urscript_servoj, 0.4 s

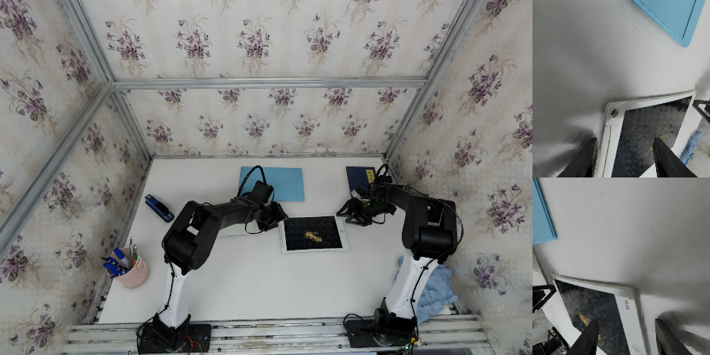R joints -12 118 75 -44 -38 5, 389 -274 27, 18 60 -78, -18 -76 -62, 48. L joints -34 121 77 -12 23 -58, 378 -28 27, 21 -61 -76, 21 -73 65, 46. Camera -129 56 882, 65 -3 -76, -3 -100 2
servoj([-0.2057, 2.0532, 1.3092, -0.7637, -0.6632, 0.0807]) # right
rq_move(118) # right
servoj([-0.5852, 2.1139, 1.3429, -0.2141, 0.4080, -1.0038]) # left
rq_move(124) # left

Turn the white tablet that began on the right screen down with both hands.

servoj([-0.1612, 2.0475, 1.2600, -0.7363, -0.6932, 0.1284]) # right
rq_move(120) # right
servoj([-0.6162, 2.1602, 1.3707, -0.1903, 0.4249, -1.0275]) # left
